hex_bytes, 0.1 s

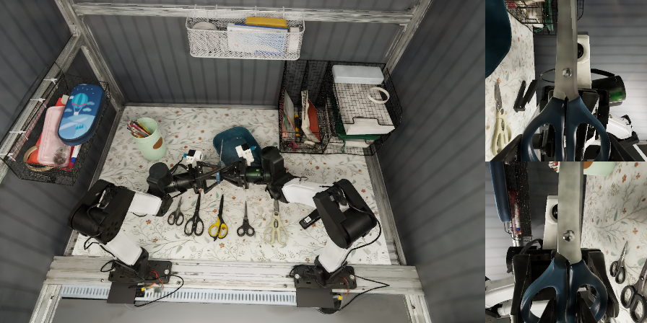R -70 783 442, -98 16 11, 16 99 2, 17. L -84 785 442, 97 -2 23, -2 -100 -1, 70. Camera 963, 0 85 53, 100 0 0

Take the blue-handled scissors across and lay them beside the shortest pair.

800800800800800800E298008008008008008004B7
